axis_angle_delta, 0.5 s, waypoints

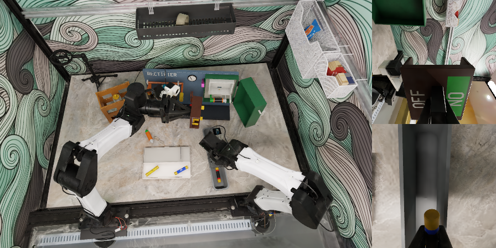R 190 -176 89, 30 -3 -95, 7 -100 6, 13. L 304 -50 293, -20 -98 -1, 4 -2 100, 13. Camera -103 -26 992, 46 -2 -89, -7 -100 -1

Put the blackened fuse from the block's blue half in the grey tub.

right position: 1.3 1.2 0.7; rotation: 0.71 -0.71 -0.05 4.1; gripper: 0.0
left position: -0.1 0.0 -0.1; rotation: 0.18 0.92 -0.35 0.7; gripper: 0.0
